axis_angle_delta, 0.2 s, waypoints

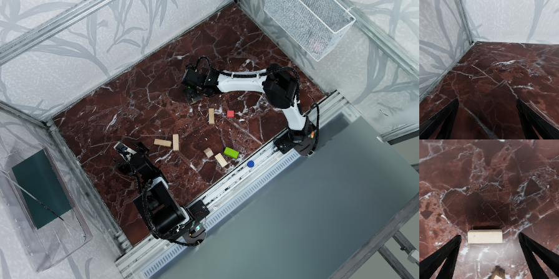R 430 -70 55, 46 -1 -89, -10 -99 -4, 92. L 380 345 69, 87 28 -40, 28 -96 -7, 92. Camera -10 188 1064, 21 -16 -96, -60 -80 0

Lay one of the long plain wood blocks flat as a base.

right position: -0.5 1.0 -0.5; rotation: 0.20 0.88 -0.43 0.3
left position: 0.0 0.0 0.0
